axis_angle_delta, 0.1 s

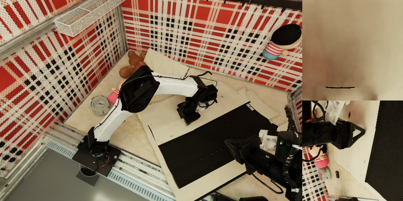R 159 -172 216, 52 58 -63, -33 -54 -77, 0. L 297 -15 35, -3 1 -100, -66 -75 2, 45. Camera -116 -7 700, 55 24 -80, 40 -92 0

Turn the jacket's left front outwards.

right position: -0.6 0.4 -0.5; rotation: 0.23 0.32 0.92 3.3
left position: 0.3 1.0 1.3; rotation: 0.22 -0.96 -0.19 0.8; gripper: 4.6
